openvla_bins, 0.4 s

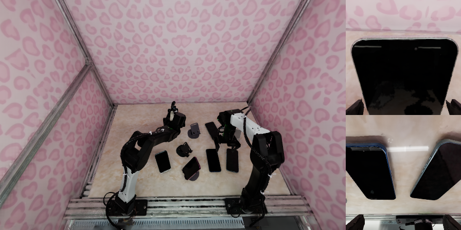R 308 209 854, 1 86 51, 100 0 -2, 90. L 6 26 993, -5 -35 93, 100 -7 3, 91. Camera 885, -2 -64 -77

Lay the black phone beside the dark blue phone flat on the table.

128 128 128 128 128 128 255 128 128 128 128 127 128 168
